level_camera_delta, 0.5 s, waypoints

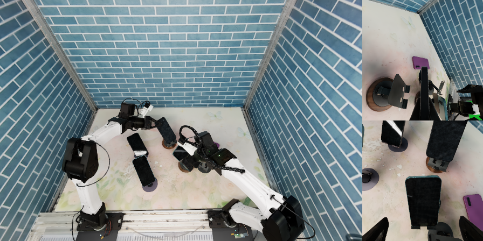R 29 710 380, -50 74 45, 58 -10 81, 93. L -130 698 563, 90 38 21, 43 -78 -45, 8. Camera 884, 0 76 65, 100 1 0

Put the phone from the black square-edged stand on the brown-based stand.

R472525531505501505501 L500500500500500500492
